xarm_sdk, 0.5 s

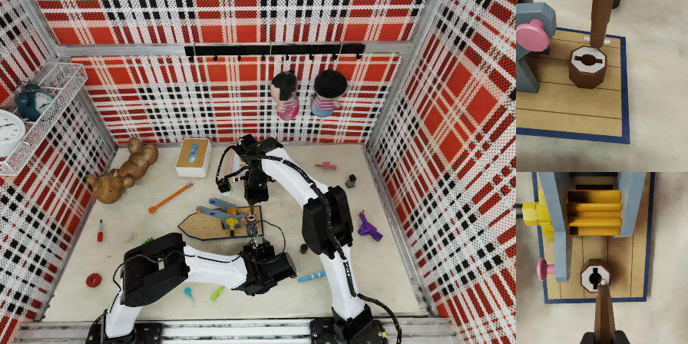R 367 -46 135, 1 20 -98, 100 7 3, 13. L 259 -63 50, 86 3 -52, 11 -98 14, 33. Camera -133 -64 879, 64 0 -77, -1 -100 -1
right.set_servo_cartesian([367.1, -45.7, 134.6, 178.3, -11.2, 94.4])
right.set_gripper_position(113)
left.set_servo_cartesian([259.3, -63.3, 50.1, 164.8, -57.7, 19.5])
left.set_gripper_position(297)

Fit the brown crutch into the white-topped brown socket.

right.set_servo_cartesian([361.3, -42.5, 128.7, 180.2, -11.5, 94.1])
right.set_gripper_position(0)
left.set_servo_cartesian([259.3, -63.2, 50.1, 164.8, -57.7, 19.5])
left.set_gripper_position(298)
